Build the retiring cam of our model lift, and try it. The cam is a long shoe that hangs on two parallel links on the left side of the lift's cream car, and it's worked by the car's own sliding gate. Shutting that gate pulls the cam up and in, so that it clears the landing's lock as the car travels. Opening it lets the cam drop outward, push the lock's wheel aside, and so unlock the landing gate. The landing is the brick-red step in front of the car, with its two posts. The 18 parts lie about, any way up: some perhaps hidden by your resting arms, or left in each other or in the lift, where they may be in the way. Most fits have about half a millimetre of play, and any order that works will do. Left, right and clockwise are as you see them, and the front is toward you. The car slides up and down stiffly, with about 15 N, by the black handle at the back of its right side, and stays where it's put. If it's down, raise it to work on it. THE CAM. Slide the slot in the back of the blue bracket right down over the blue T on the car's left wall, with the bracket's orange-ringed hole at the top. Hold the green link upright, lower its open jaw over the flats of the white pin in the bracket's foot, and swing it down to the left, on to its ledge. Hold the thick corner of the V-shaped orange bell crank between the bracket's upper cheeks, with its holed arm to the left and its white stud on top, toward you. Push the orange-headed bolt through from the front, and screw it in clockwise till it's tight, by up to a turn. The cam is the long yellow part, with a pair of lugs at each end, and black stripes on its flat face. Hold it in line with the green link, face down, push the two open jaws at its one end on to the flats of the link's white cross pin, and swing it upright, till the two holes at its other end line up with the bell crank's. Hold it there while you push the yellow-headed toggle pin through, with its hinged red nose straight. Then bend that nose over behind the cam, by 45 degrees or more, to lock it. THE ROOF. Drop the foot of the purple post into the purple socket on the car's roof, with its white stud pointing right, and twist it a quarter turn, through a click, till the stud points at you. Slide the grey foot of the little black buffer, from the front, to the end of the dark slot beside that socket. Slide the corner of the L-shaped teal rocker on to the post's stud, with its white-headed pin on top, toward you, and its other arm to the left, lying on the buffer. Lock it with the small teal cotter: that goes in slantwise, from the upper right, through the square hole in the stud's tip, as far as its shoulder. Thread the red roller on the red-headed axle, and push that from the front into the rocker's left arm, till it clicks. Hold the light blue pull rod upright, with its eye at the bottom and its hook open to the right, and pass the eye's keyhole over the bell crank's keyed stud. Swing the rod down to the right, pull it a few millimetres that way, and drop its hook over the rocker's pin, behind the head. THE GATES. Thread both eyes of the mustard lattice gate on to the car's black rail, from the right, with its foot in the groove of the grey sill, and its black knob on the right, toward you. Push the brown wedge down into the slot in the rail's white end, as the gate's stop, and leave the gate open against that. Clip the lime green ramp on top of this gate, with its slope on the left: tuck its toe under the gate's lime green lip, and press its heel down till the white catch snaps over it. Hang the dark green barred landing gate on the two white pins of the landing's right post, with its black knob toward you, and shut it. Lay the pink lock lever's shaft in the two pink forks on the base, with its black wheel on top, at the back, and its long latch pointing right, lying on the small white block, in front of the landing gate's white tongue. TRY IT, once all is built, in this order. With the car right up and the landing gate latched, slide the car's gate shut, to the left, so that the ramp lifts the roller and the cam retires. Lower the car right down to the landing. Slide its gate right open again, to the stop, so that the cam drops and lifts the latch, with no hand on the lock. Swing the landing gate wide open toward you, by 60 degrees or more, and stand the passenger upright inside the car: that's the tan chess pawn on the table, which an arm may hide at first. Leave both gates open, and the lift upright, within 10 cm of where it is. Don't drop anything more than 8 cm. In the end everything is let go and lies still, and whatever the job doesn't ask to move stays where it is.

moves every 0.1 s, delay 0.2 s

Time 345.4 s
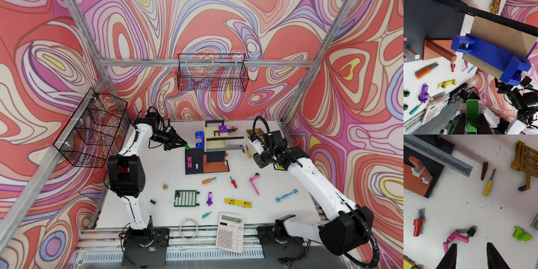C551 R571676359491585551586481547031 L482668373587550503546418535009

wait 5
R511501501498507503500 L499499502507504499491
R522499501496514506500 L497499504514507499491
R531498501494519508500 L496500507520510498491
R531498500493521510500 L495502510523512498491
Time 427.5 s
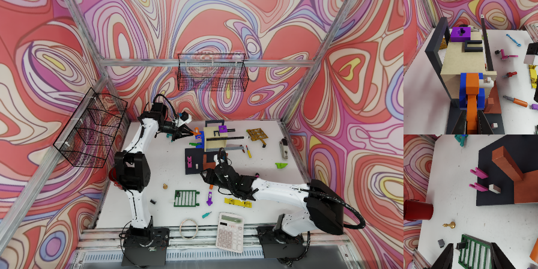C551 R504690343444562555577563508039 L491660384590544506507500400010

R524534491490517470500
R524531490491517470500
R525530490492517470500
R526529489493516471500
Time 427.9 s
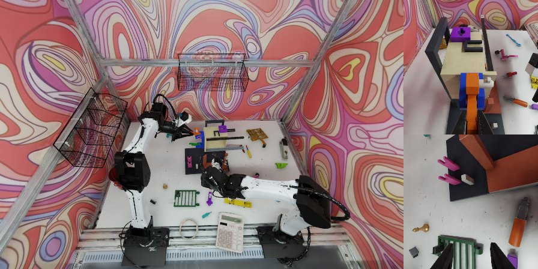C551 R506699341468578554590542493039 L491660384590544506507500400010

R528527489493515471500
R528523489494514472500
R526519490495513474500
R524513491497510479500
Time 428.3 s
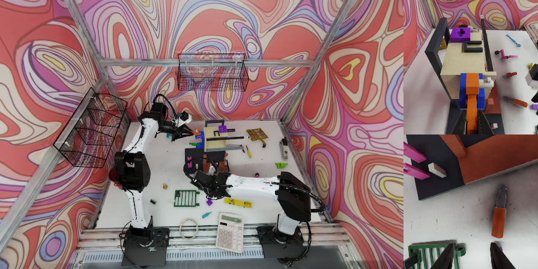C551 R508706338493586550596520479039 L491660384590543506507500400010

R520510491498507484500
R517508492500505488500
R512507493500504490500
R509508493501503491500
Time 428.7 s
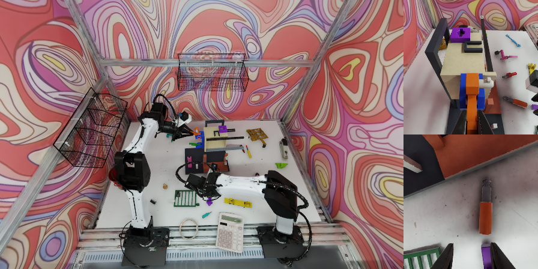C551 R510710336505588547596509472039 L491660384590543506507500400010

R507508493501503491500
R507507494501502491500
R508504496501502492500
R510502498501502492500
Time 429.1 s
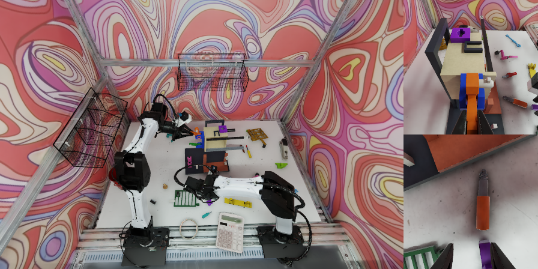C551 R509712334507589546595507471039 L491660384590543506507500400010

R511502499501502492500
R511502499501502492500
R510502499501501492500
R510502499501501493500
